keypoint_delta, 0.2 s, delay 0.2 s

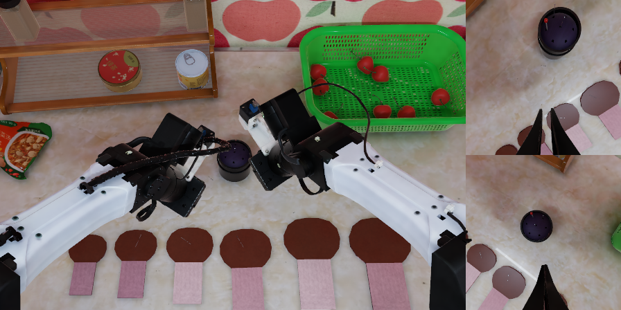R 59 735 378, -28 89 37, 81 1 59, 0. L -89 755 334, 19 93 31, 84 1 -55, 12. Camera 848, 0 88 48, 100 0 0

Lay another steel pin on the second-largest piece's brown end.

R541538459588526383581525378 L539505529560434571554435578
